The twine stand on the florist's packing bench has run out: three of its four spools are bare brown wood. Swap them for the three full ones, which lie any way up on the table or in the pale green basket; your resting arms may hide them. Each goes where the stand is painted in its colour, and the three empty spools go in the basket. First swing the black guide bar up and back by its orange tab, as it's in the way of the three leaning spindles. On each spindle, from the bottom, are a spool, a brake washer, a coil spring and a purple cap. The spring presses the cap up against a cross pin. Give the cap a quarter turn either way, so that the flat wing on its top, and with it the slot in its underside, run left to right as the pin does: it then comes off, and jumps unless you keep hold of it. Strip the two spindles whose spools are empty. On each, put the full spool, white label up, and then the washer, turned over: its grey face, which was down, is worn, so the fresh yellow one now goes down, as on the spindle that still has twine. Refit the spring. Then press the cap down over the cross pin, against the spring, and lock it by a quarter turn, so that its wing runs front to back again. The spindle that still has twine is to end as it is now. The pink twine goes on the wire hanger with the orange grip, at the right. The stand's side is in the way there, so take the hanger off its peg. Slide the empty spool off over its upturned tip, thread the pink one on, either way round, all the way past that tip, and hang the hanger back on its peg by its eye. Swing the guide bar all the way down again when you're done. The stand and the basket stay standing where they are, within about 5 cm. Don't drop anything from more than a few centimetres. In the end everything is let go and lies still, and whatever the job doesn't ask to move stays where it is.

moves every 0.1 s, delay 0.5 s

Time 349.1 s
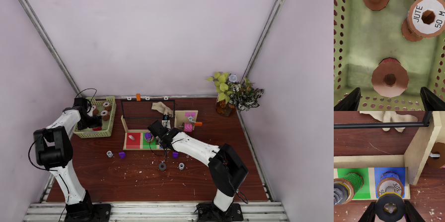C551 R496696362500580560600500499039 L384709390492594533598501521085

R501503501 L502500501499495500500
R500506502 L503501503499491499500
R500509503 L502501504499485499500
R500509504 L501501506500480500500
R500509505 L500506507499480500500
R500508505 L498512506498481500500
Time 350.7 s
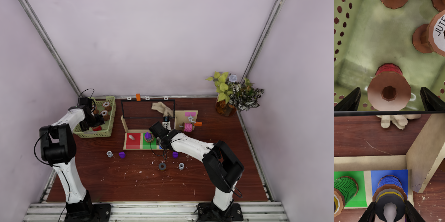C551 R496703365500580560600501499039 L384713393486595529590500544085

L497510501
L499507498
L500506497
L501504496
R499490494 L501504496
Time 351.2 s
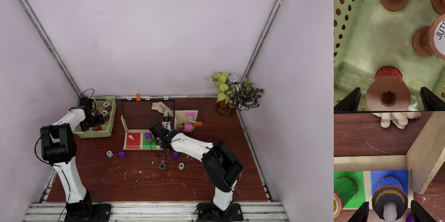C551 R496704366500580560600501499059 L384714394485594530590500544085

R498481488500499500500 L501503496
R497468481499499501500 L501503497498500499460
R495454477500499504500 L501503497498500499460
R489446480500500513531 L501500498499501500460
R486448483498501519531 L501498501501501500460
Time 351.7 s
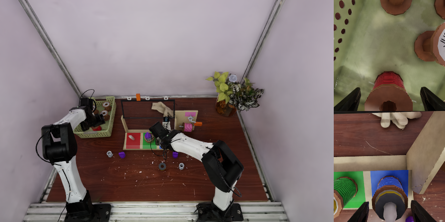C551 R496704366500580560600501499059 L383716395484594531589501545085

R484459486495501523516 L501498500501501500460
R480468486492500525500 L500498500501501500460
R477471487492499527500 L501486500
R476469489492499528500 L501474500
R474465490493499530500 L501459500
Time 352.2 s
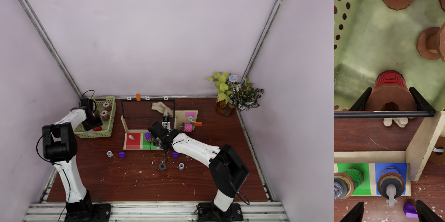C551 R495695360497581558600503501081 L383717394484594529589501546053

R473464490494499530500 L500446502
R478468493496500524500 L500450505504501501490
R478470492496499524500 L501445503505501500490
R478471492495499525500 L502442500505501499490
R483474493497500521500 L502449500505501499490
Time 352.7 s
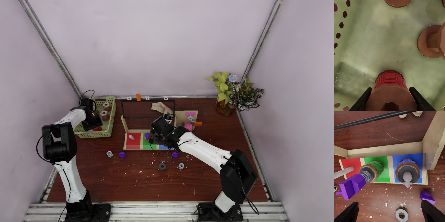C551 R489689355475583549596529499090 L383716393484595526589502546053

R482471492497499523500 L508447495508500494490
R479469491496499525500 L515448488508500489490
R477466491495499528500 L522451482510499482490
R475464491494499530500 L527455480511499478490
R474462491494498531500 L531462478512499474490
